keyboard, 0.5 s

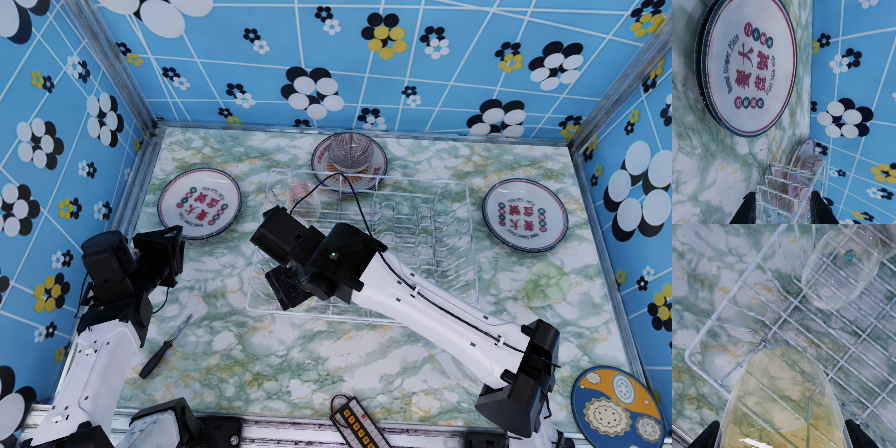R -57 663 250, -25 92 29, 82 4 57, 68. L -301 712 348, 14 52 84, 8 -85 52, 32. Camera 865, 1 88 47, 100 -1 0

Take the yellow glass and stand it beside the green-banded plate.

R> d43 r18 s11 i8 q9 j13 x40 L> d48 r31 s20 i8 e13 l5 z11
